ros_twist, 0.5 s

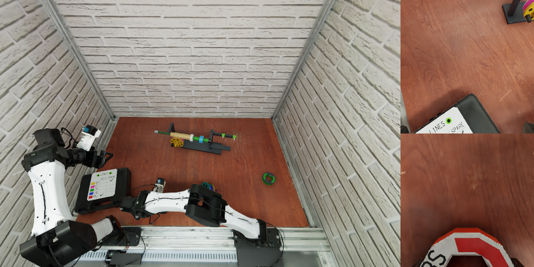R 152 142 21, 45 -5 -89, -17 -98 -4, 66. L 271 363 276, 63 -23 -74, -35 -94 -1, 92. Camera -112 -58 881, 63 0 -78, 1 -100 0

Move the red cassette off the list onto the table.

right_twist: {linear: {x: -0.001, y: -0.001, z: 0.000}, angular: {x: 0.01, y: -0.01, z: -0.01}}
right_gripper: {position: 0.059}
left_twist: {linear: {x: 0.000, y: 0.001, z: 0.000}, angular: {x: 0.00, y: 0.00, z: 0.00}}
left_gripper: {position: 0.093}
